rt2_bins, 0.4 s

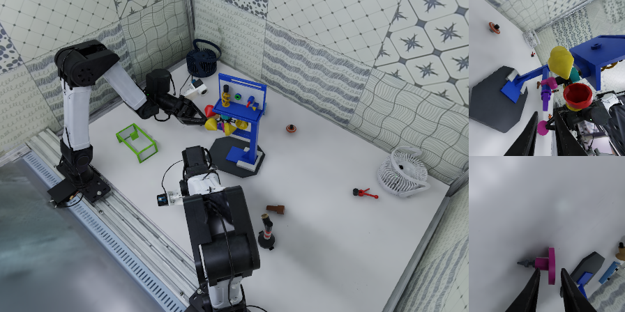R 189 -29 45, 25 36 -90, 53 73 43, 28. L 359 116 132, 19 -98 -5, -40 -12 91, 23. Camera -112 -423 856, 46 40 -79, 66 -75 0

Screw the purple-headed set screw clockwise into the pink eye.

0 127 128 128 128 130 128 255 128 128 128 128 128 128 189
